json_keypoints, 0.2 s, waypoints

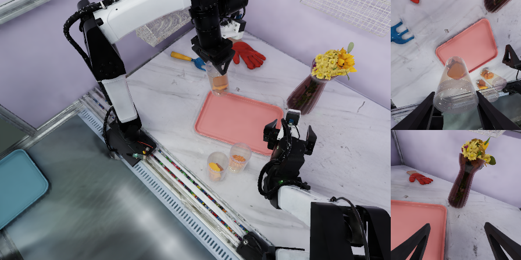R 344 -111 128, 94 25 -22, 30 -92 26, 94. L 289 165 244, 13 -16 -98, -15 -98 14, 66. Camera -89 -114 716, 33 33 -88, 68 -73 -2
{"right": {"points": [230.7, -140.9, 153.6, 326.6, -58.4, 113.1, 361.2, -163.0, 142.3]}, "left": {"points": [273.0, 183.6, 361.9, 282.3, 122.3, 250.4, 295.5, 207.0, 238.5]}}

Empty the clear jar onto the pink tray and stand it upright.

{"right": {"points": [228.0, -116.9, 174.1, 323.8, -30.3, 143.2, 359.8, -132.8, 177.6]}, "left": {"points": [287.3, 167.9, 380.0, 300.3, 103.8, 273.3, 315.9, 170.8, 258.3]}}
